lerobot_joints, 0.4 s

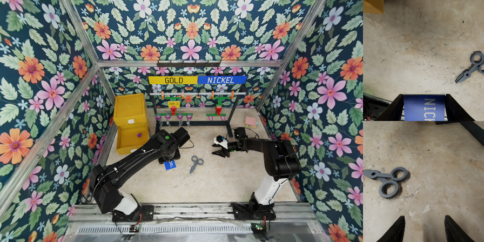R joints 4 104 51 -15 -56 -64, 333 -146 53, 15 83 -54, 98 -19 -2, 52. L joints -47 86 80 -78 -13 -62, 221 130 180, 24 8 -97, 28 -96 -1, 51. Camera -117 68 886, 63 -1 -77, -1 -100 0
{"right_j1.pos": 3.7, "right_j2.pos": 104.5, "right_j3.pos": 51.2, "right_j4.pos": -15.1, "right_j5.pos": -55.7, "right_j6.pos": -63.7, "right_grip.pos": 59, "left_j1.pos": -47.0, "left_j2.pos": 85.7, "left_j3.pos": 80.1, "left_j4.pos": -77.6, "left_j5.pos": -13.3, "left_j6.pos": -62.4, "left_grip.pos": 57}

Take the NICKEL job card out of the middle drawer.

{"right_j1.pos": 3.7, "right_j2.pos": 104.5, "right_j3.pos": 51.2, "right_j4.pos": -15.1, "right_j5.pos": -55.7, "right_j6.pos": -63.7, "right_grip.pos": 60, "left_j1.pos": -55.5, "left_j2.pos": 93.9, "left_j3.pos": 82.7, "left_j4.pos": -74.9, "left_j5.pos": -16.3, "left_j6.pos": -76.8, "left_grip.pos": 50}
